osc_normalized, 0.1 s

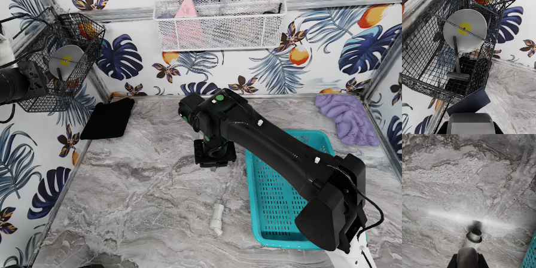R 318 36 150, 8 9 -99, 16 -98 -8, 16. L 362 418 419, 79 31 -53, 35 -93 -2, 31. Camera 0 -4 692, 61 12 -78, 8 -99 -9

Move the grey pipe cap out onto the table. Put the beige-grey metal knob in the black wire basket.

[0.002, 0.021, -0.052, -0.011, 0.011, 0.001, 1.00, 0.040, 0.035, 0.006, 0.001, 0.002, 0.007, 1.00]
